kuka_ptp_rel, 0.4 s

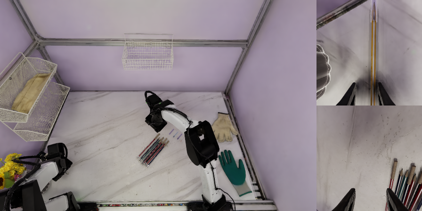R joints 30 122 100 -51 -4 71, 401 -46 84, 21 21 -96, -61 -74 -29, 46. L joints 19 69 21 -21 -21 -38, 187 429 15, 20 44 -88, 87 -49 -4, 28. Camera -117 -57 906, 63 -2 -78, -1 -100 1

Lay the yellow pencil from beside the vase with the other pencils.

L: PTP_REL {A1 -0.27, A2 1.00, A3 0.11, A4 0.06, A5 -0.14, A6 -0.42}
L: GRIP(2.2)
